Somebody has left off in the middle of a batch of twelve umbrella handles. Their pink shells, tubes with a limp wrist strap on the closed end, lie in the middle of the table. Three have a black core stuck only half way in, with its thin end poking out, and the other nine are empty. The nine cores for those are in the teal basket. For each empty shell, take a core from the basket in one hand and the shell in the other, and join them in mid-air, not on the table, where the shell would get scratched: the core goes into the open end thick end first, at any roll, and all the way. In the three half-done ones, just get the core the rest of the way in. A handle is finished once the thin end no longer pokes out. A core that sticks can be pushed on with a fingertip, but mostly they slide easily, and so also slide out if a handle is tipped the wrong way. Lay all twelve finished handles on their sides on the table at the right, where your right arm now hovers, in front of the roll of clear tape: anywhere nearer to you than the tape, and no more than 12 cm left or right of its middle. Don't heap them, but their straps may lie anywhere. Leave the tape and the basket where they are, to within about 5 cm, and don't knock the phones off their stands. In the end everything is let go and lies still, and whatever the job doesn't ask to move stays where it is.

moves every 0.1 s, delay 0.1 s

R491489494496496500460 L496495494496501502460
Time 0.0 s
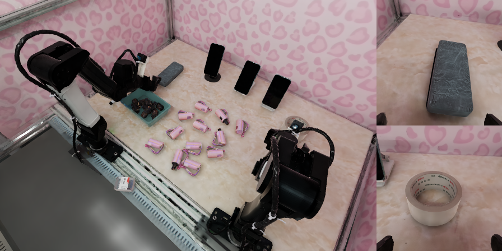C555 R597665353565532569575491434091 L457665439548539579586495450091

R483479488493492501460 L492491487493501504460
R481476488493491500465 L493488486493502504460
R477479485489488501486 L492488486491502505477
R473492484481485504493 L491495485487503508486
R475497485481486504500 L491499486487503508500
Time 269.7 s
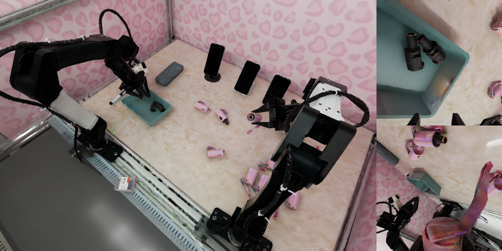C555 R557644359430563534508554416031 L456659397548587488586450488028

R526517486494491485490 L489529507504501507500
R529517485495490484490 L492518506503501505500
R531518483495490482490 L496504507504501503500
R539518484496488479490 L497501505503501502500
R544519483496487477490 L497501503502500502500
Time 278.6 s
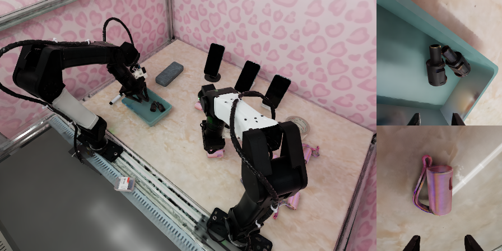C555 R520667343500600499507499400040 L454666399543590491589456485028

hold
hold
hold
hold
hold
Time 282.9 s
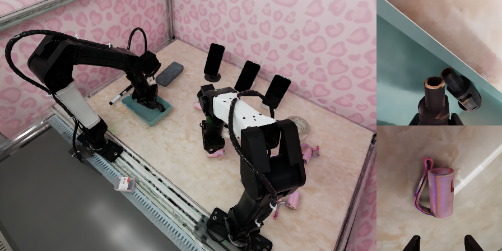C555 R520667343501600499507499400040 L460676399523597497597477498025

L499484502501471501490
L500486502502471500490
L500491501502470500490
L499497502502470499490
L498502502502470499490
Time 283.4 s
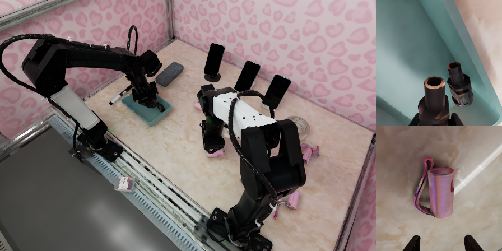C555 R520667343501600499507499400040 L461673397521598504594479528025

L499504504502470498490
L501506506503476497490
L502506507504483497490
L502506507504489497490
L503503508504493497490
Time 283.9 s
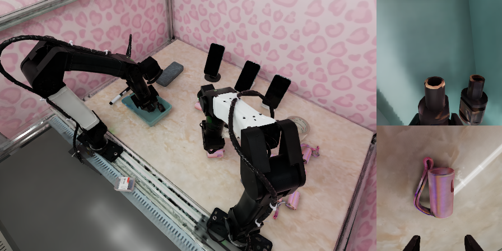C555 R520667343501600499507499400040 L459677396518598509582480553025

L504503508503495497490
L503504507503497498490
L502505505502498499490
L501507504
L501505504
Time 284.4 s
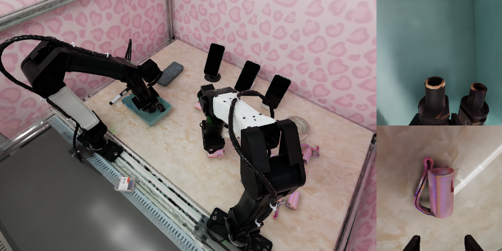C555 R520667343501600499507499400040 L460680397520597512579477556025

L501502504
L501500504
L500499504
L500499503
L499500503
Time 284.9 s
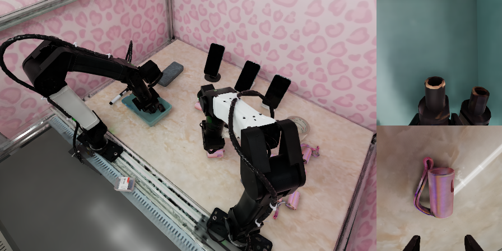C555 R520667343501600499507499400040 L460681397520597512579476557025

L499500503
L500500502
hold
hold
hold
